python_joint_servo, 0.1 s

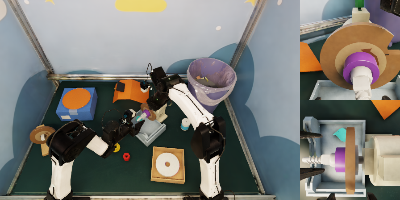R joints 27 116 116 -69 -8 -17, 409 -74 190, 26 27 -93, 71 -70 -1, 31. L joints -35 118 41 72 7 0, 393 3 104, 74 -67 -9, -67 -74 1, 61. Camera -133 -43 882, 64 -2 -76, 0 -100 2
right.servo_j([0.470, 2.033, 2.033, -1.212, -0.136, -0.302])
right.gripper.move(0.031)
left.servo_j([-0.604, 2.068, 0.712, 1.261, 0.115, -0.001])
left.gripper.move(0.061)

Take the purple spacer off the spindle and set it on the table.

left.servo_j([-0.621, 2.098, 0.777, 1.257, 0.142, 0.003])
left.gripper.move(0.062)
